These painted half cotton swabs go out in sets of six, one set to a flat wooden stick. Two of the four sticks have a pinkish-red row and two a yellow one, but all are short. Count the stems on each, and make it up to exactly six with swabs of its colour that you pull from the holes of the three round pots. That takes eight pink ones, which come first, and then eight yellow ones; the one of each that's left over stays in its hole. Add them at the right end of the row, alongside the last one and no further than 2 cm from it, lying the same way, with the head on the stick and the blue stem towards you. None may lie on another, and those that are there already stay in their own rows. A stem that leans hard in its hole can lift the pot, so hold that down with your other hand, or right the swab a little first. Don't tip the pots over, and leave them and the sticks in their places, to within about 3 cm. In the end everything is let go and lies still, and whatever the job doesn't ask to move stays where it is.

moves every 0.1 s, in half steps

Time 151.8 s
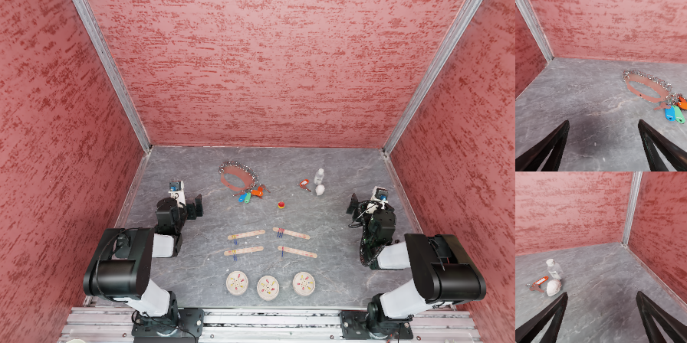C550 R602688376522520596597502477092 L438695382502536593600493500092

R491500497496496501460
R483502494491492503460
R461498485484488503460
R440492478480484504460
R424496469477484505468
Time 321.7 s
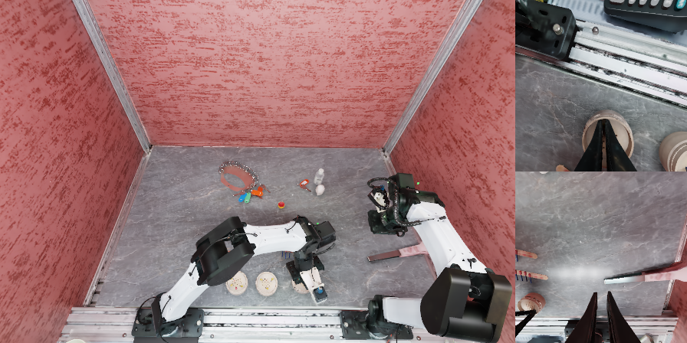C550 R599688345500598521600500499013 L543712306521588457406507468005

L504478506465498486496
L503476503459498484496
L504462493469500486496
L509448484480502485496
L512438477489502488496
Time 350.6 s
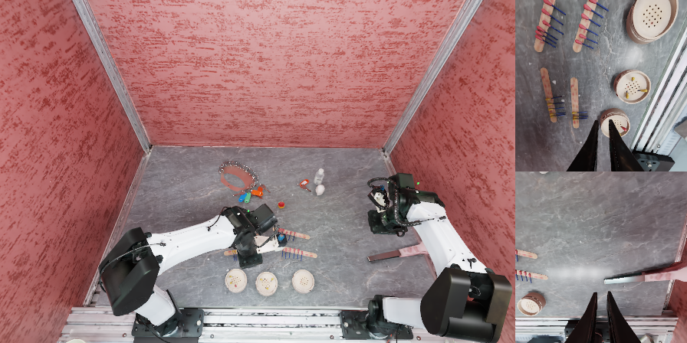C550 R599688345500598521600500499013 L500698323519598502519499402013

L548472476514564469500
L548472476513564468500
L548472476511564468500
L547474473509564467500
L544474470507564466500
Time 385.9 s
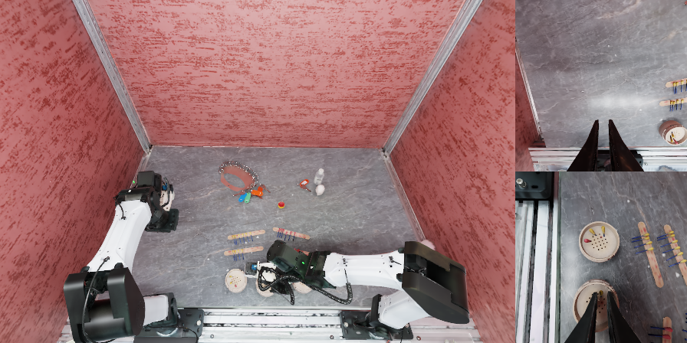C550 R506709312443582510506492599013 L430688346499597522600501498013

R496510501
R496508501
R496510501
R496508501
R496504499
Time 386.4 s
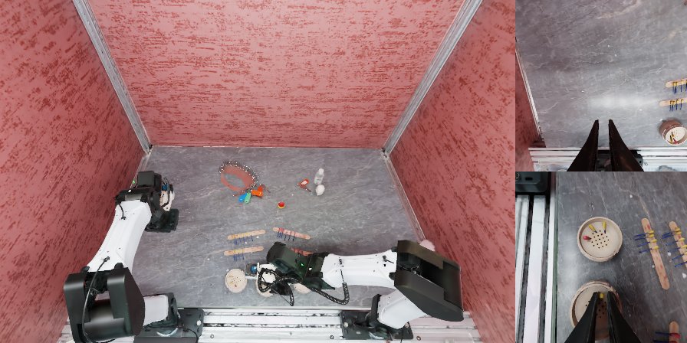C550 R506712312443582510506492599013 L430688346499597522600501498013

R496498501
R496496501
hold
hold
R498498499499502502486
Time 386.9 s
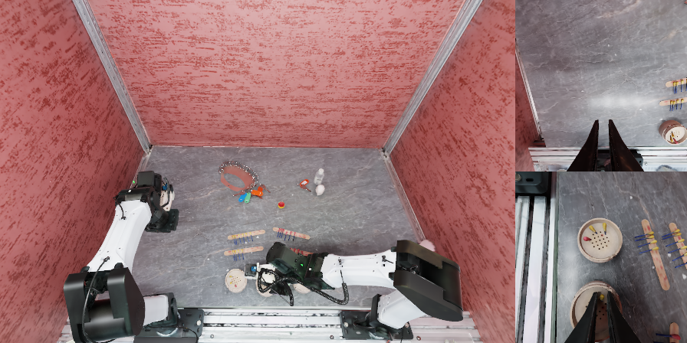C550 R505712312443581510506492599009 L430688346499598522600501498013

R498498499499502502486
R499500502
hold
hold
hold
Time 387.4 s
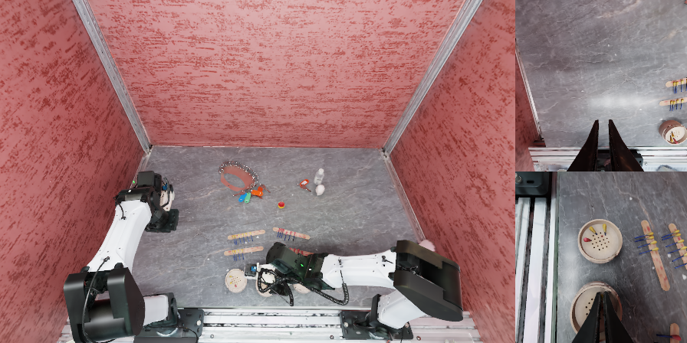C550 R505712312442581510506492599004 L430688346499598522600501498013

R498488506501502517496
R495476509499504534496
R496472507500502544496
R494470504500500546496
R486466504499500535496
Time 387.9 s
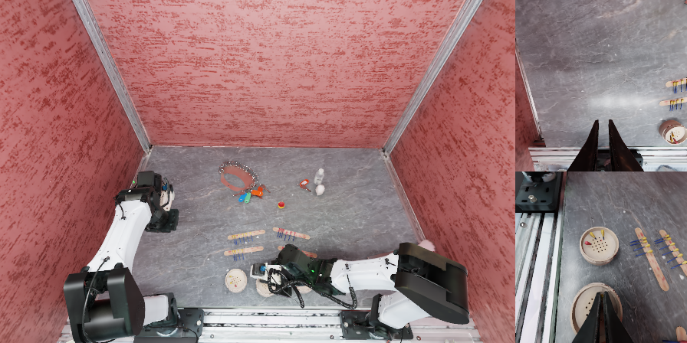C550 R506711312429570511509493599004 L430688346499598522600501498013

R482462503499498523496
R474454502501498515496
R472446503502498513496
R469440505504498512496
R470440507505500510496
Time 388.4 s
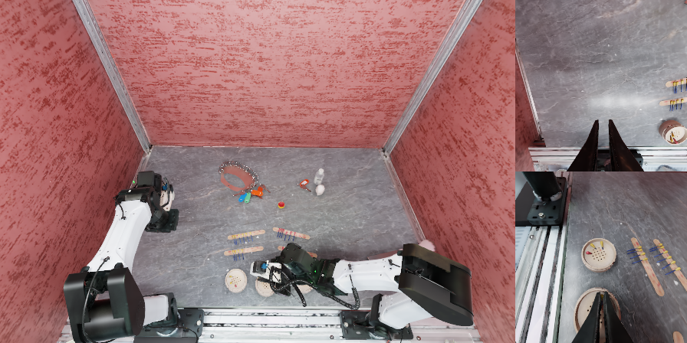C550 R503706312424565511509494599004 L430688346499598522600501498013

R473440504503504503496
R478442503501508498496
R481440506496520488496
R488440511492534480496
R497458522489542471496
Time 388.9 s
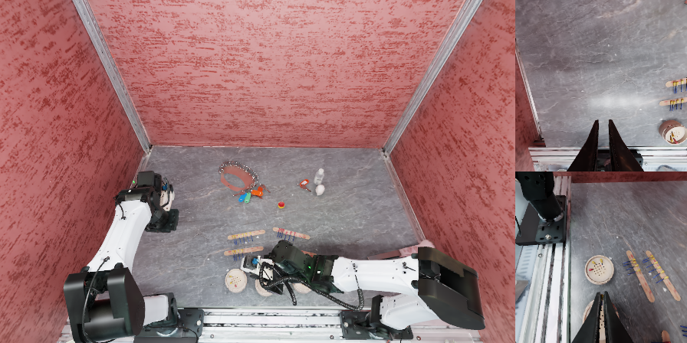C550 R497696311427567515516495599004 L430688346499598522600501498013

R508480532487546464496
R519496551483550461496
R525510559480552458496
R525514557480554460496
R524510554479554461496
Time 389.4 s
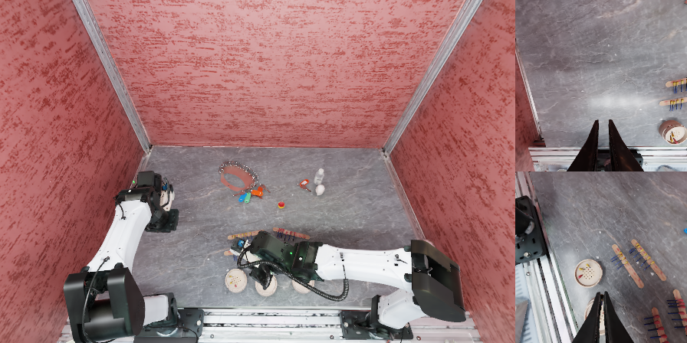C550 R495693319446581524542500591004 L430688346499598522600501498013

R522508554478554465496
R523508552476552465496
R524510548471550467496
R524512542468550468496
R525516538466550470496
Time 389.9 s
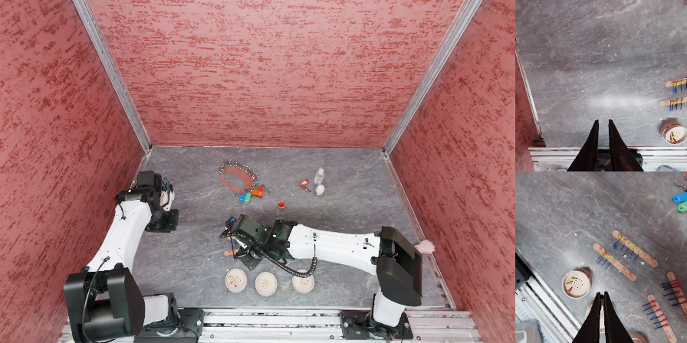C550 R493694328465591524565505576004 L430688346499598522600501498013

R525516533463548471496
R526518530463546473496
R527520528460546474496
R529524522459546476496
R526526517457546477496
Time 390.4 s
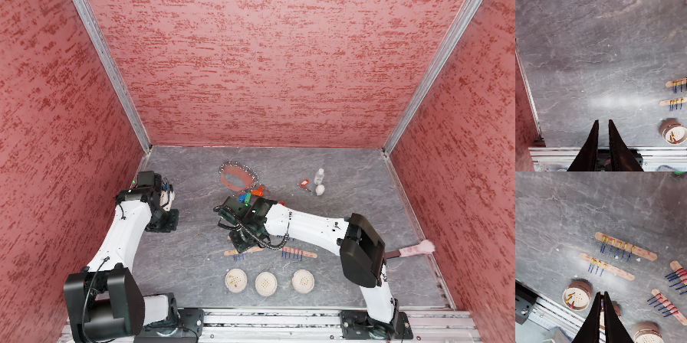C550 R491699337482598511586510550004 L430688346499598522600501498013

R528532511456544479496
R526532504456544481496
R527536496459538484496
R521536492463534486496
R521538488472522489496
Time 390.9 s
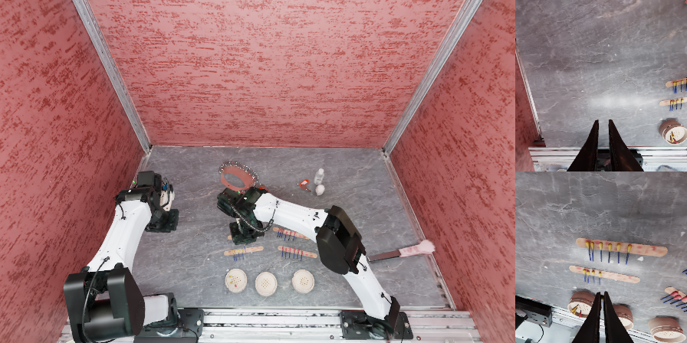C550 R492707341488599494596513526004 L430688346499598522600501498013

R516536489482514490496
R518532489488506492496
R518530491492504493496
R518532491492502491496
R517532493492500491496
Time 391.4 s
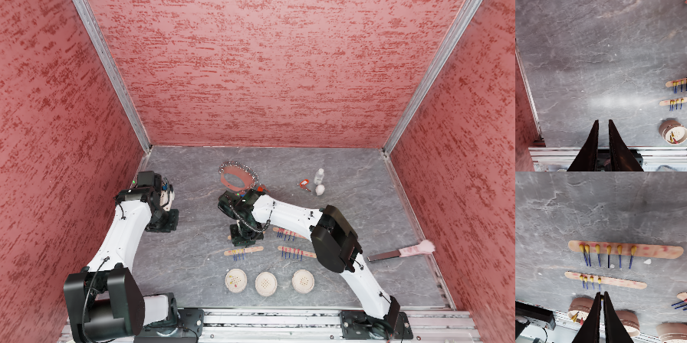C550 R491711340488599492597513521004 L430688346499598522600501498013

R515530494492500491496
R517528493492500491496
R518526491492500491496
R520526492495500490496
R520522492495500490496
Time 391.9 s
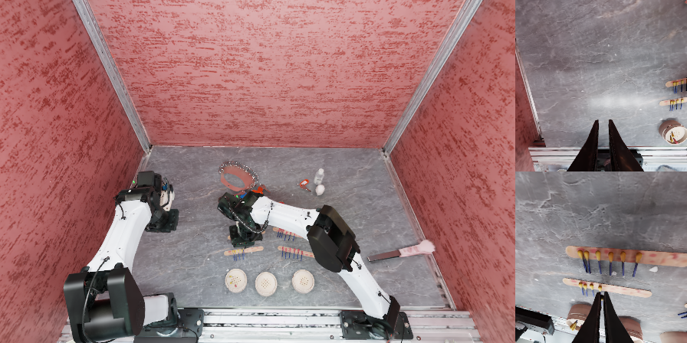C550 R491714340488599492597514521004 L430688346499598522600501498013

R520520492493500489496
R521516492493500489496
R521514492493500489496
R521510492494500492496
R521508492494500492496
R520508492494498492496
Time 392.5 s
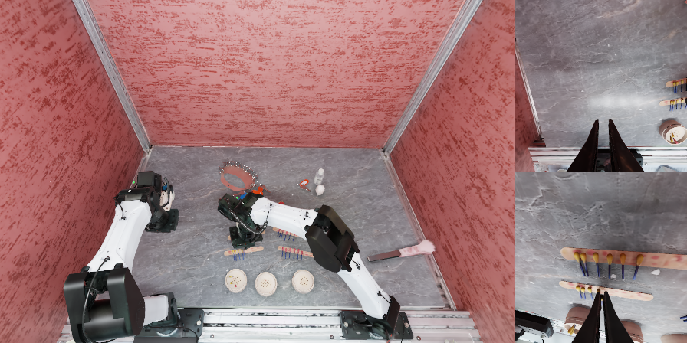C550 R491716340489599491597513521004 L430688346499598522600501498013

R518506491494498492496
R515506494496498494496
R509502497
R504498501
hold
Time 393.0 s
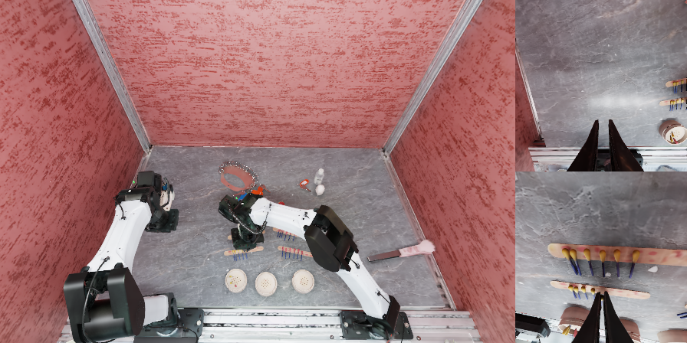C550 R493717339492599489597510521004 L430688346499598522600501498013

hold
hold
hold
hold
hold
R498498499500502500514
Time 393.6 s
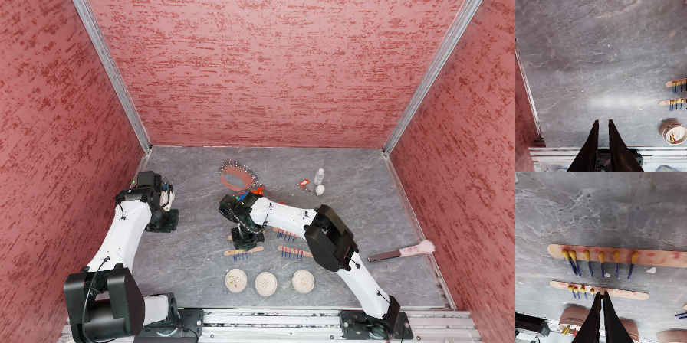C550 R493717339492599489597510522005 L430688346499598522600501498013

R500498500500502500505
hold
hold
R495474503503502503500
R492448506504500506500
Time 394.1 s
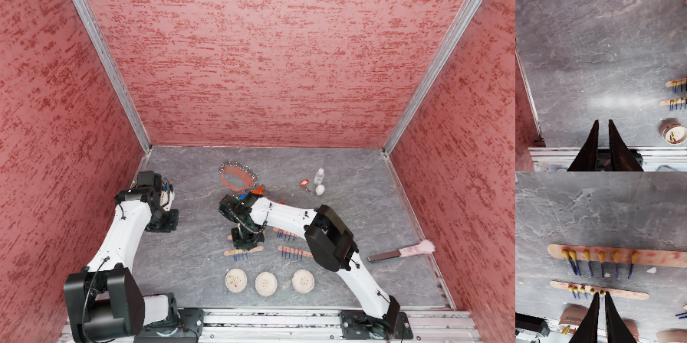C550 R493717339492599488597510522008 L430688346499598522600501498013

R489436501511488506500
R488426498519476506500
R484428497527464509505
R482428496532456513505
R482434492534450513500
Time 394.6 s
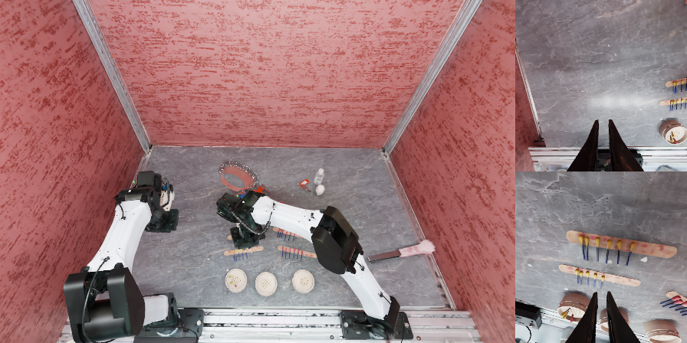C550 R493710338492599494593510536012 L430688346499598522600501498013

R482442490534448513500
R478446495535448516500
R475448494534446518500
R471446493534446519500
R466446493533446521500
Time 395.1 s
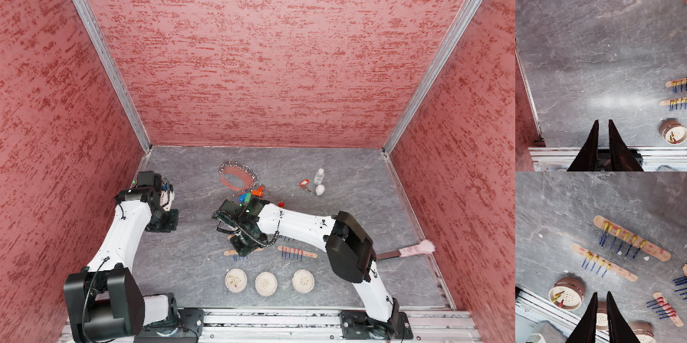C550 R494705334489599502579507561012 L430688346499598522600501498013

R465446491532446525500
R463446486531446527500
R461446483528446530500
R456446481527446532500
R454448481527446534500
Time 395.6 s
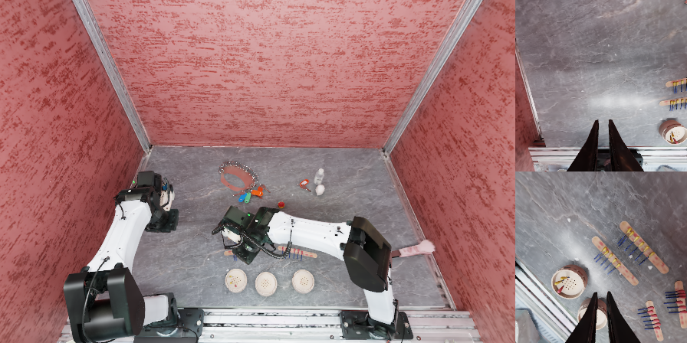C550 R492701330477597508554505584012 L430688346499598522600501498013

R454448481524446535500
R451448477522446537500
R449446477521444539500
R449446475520444540500
R452446474518444540500
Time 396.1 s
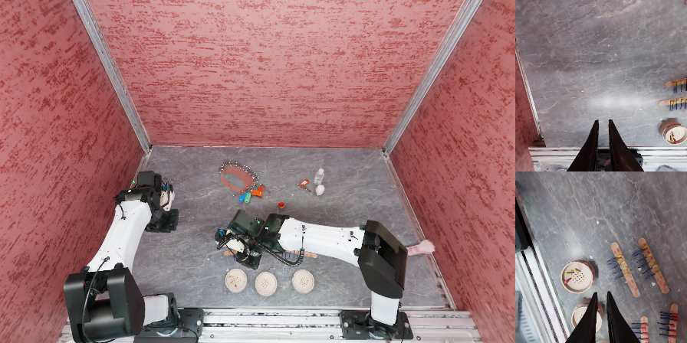C550 R490699325463593505525504597012 L430688346499598522600501498013

R453446476516446541500
R452446480515448543500
R454448479513448544500
R454448474511446544500
R454462474508446540500
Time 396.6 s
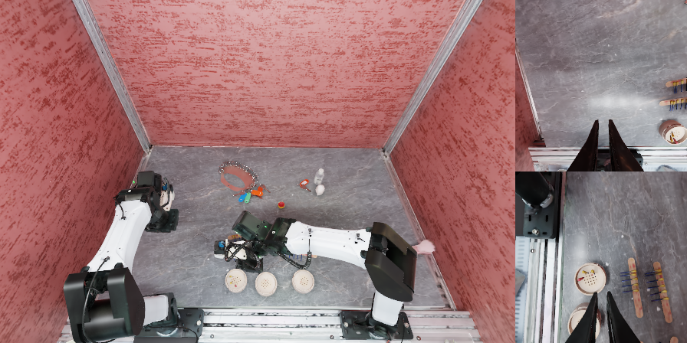C550 R486698319450586494495504600012 L430688346499598522600501498013

R456474473504446539500
R458482467503450535500
R461490466502456532500
R466502474502470526500
R471512484500480519500
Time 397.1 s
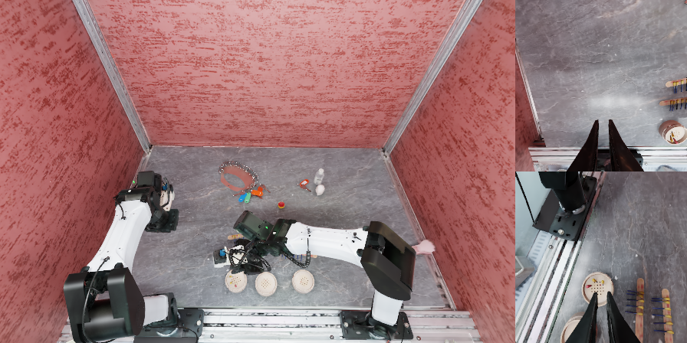C550 R483698315442579481472503596012 L430688346499598522600501498013

R476514490501488515500
R474510496502492513500
R478502497502494513500
R478500497502494513500
R478504497502494513500
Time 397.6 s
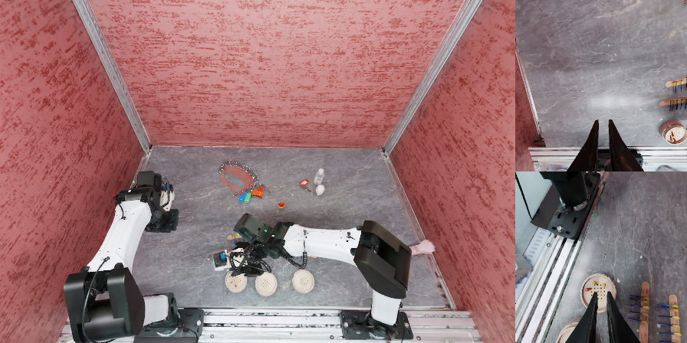C550 R483701314442578479469503595012 L430688346499598522600501498013

R480508498501496511500
R480506498501496511500
R480500498501496511500
R480494498501496511500
R480492498501496511500
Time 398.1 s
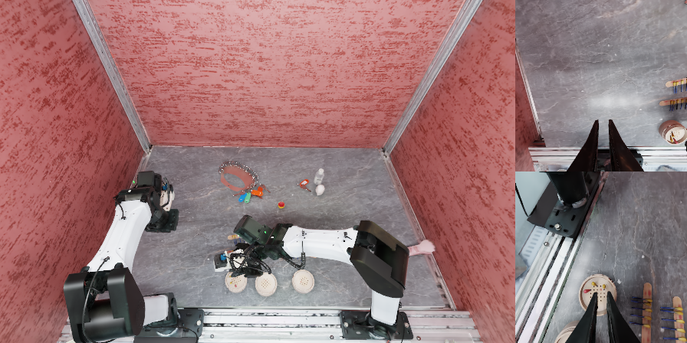C550 R483703314441578479469503595012 L430688346499598522600501498013

R480492496501496511500
R480492496501496511500
R484494497501496509500
R490496499500498506500
R494498498
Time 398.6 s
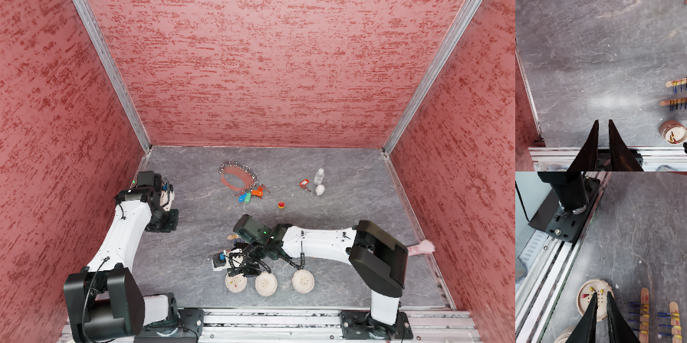C550 R480703314438576478468501595012 L430688346499598522600501498013

hold
hold
hold
hold
R503510499
R503518499
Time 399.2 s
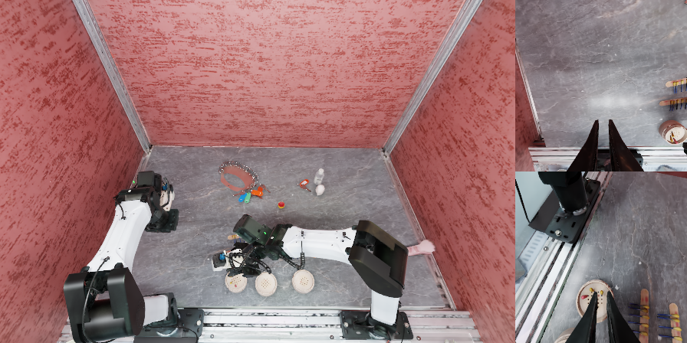C550 R480703314438575478468501595012 L430688346499598522600501498013

R503526499
R500528500
R497518501
R496512501
R493510502
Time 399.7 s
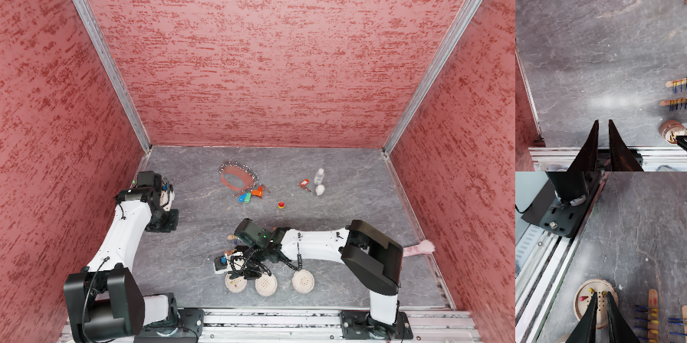C550 R481708314438576478468501595012 L430688346499598522600501498013

R496514501
R496512501
R498512499
R496510501
R496508499
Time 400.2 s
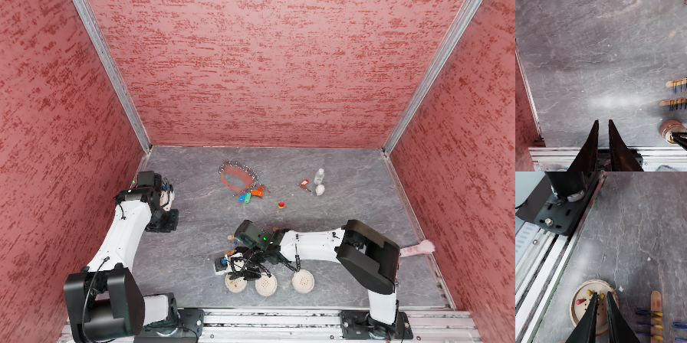C550 R481711314438575478468501595012 L430688346499598522600501498013

R498506499
hold
hold
hold
R498498499501500498487
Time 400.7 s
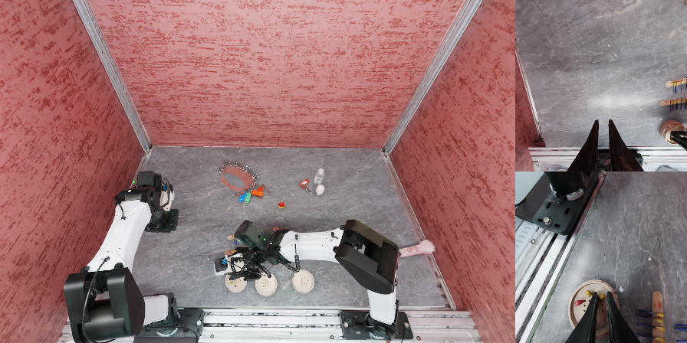C550 R481711314438575478468501595008 L430688346499598522600501498013

R498500499501500498487
hold
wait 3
R496482505497502516496
R494462511494504532496
R496466511488504542496
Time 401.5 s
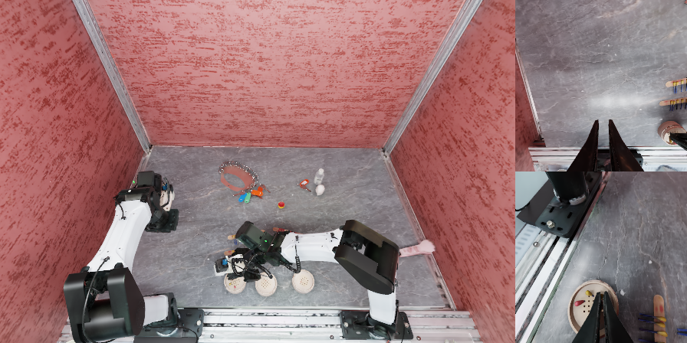C550 R480711313434571477467500595004 L430688346499598522600501498013

R499468508486502544496
R496458507490502537496
R491450508495500528496
R484440505499500521496
R480432504503500518496
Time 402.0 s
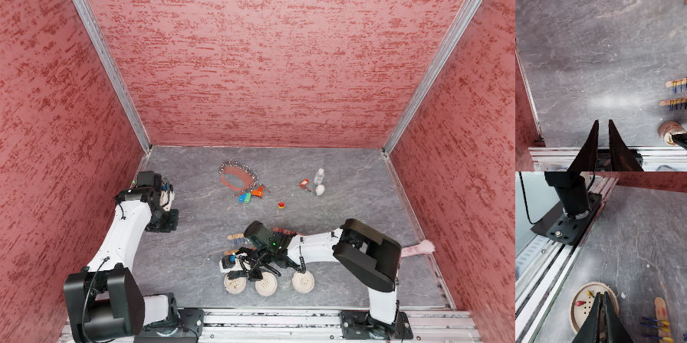C550 R480710313425561473468502595004 L430688346499598522600501498013

R478426503503500516496
R476420503506500515496
R479418501505504510496
R482422498504508506496
R489424503504522495496
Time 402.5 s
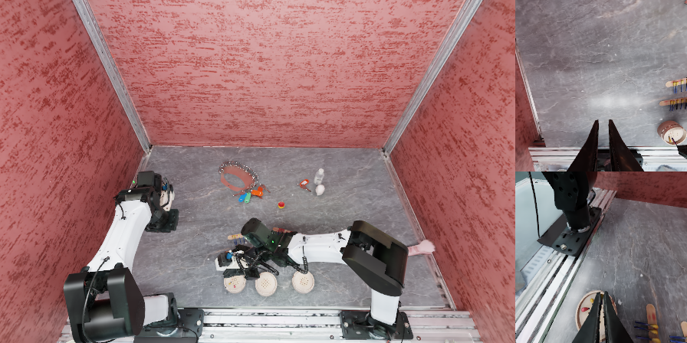C550 R477702312424559474469501595004 L430688346499598522600501498013

R492426510506536487496
R503432522506546483496
R510438533505552478496
R520452547502556475496
R527462553500558475496
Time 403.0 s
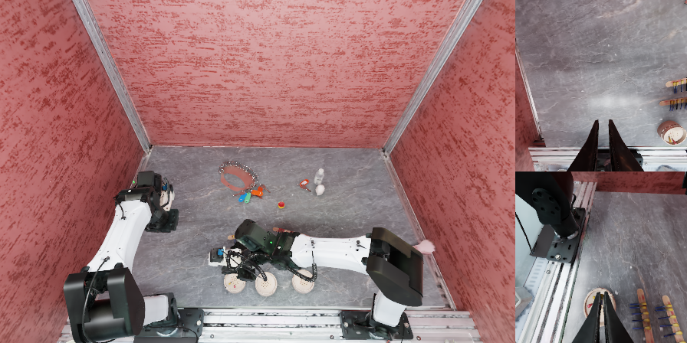C550 R477695313428569490488502599004 L430688346499598522600501498013

R534484551499556472496
R537498548497554470496
R536496545495554469496
R531492546495554471496
R534494551493556470496
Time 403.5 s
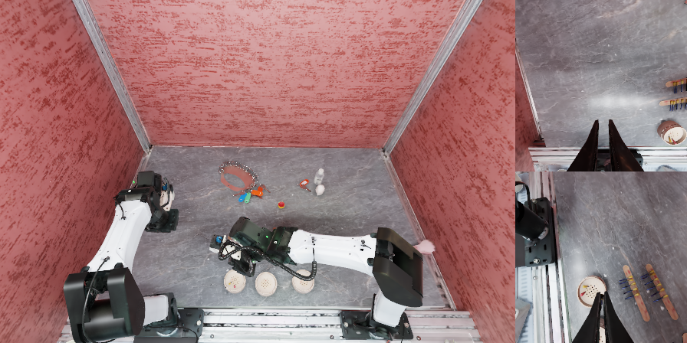C550 R482694321444582509522505597004 L430688346499598522600501498013

R541504556491556470496
R545506555489558469496
R548506554487558470496
R548504552484558472496
R550506552483558473496
